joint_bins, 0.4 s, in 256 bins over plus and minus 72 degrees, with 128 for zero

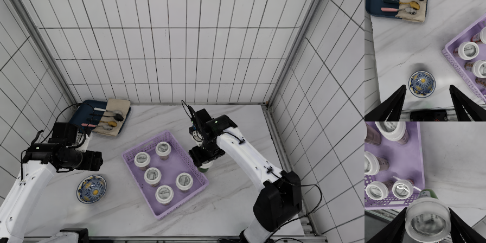R joints 28 95 88 -75 -2 0, 283 -145 172, 11 10 -99, 48 -88 -3, 71. L joints -2 68 66 -64 1 3, 266 293 192, 40 -4 -91, -9 -100 0, 85. Camera -116 -62 889, 64 0 -77, 0 -100 0

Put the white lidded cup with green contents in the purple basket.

143 162 172 117 129 138 183 128 128 128 128 128 128 237
